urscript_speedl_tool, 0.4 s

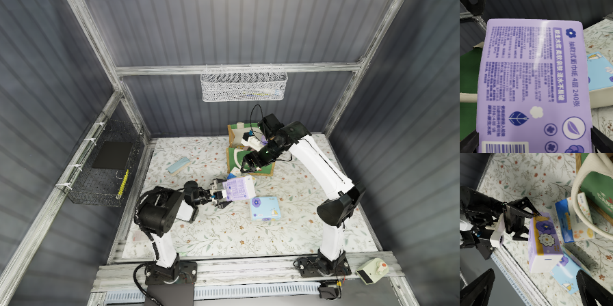R 75 623 426, -53 85 1, 67 42 61, 90. L -9 781 404, 95 8 30, 22 51 -83, 86. Camera 903, -1 78 62, 100 1 0

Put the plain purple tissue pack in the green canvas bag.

speedl(in_tool([0.000, 0.000, 0.000, 0.00, 0.00, 0.00]), a=5) # right
rq_move(0) # right
speedl(in_tool([0.005, -0.009, 0.001, 0.02, 0.02, 0.05]), a=5) # left
rq_move(128) # left
